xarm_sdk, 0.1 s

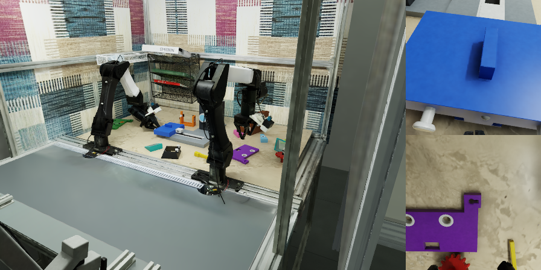R 193 -344 135, 1 0 -100, -97 25 -1, 50. L 314 203 23, 7 -88 -47, -99 -11 5, 1. Camera -864 -705 576, 82 44 -37, 47 -88 0
right.set_servo_cartesian([193.4, -344.2, 134.8, -179.7, 0.4, -104.6])
right.set_gripper_position(453)
left.set_servo_cartesian([314.2, 202.7, 23.4, 173.7, -61.6, -78.3])
left.set_gripper_position(11)

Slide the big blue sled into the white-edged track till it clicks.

right.set_servo_cartesian([193.4, -344.2, 134.8, -179.6, 0.5, -104.7])
right.set_gripper_position(450)
left.set_servo_cartesian([321.8, 194.5, 35.2, 179.7, -62.0, -84.1])
left.set_gripper_position(17)
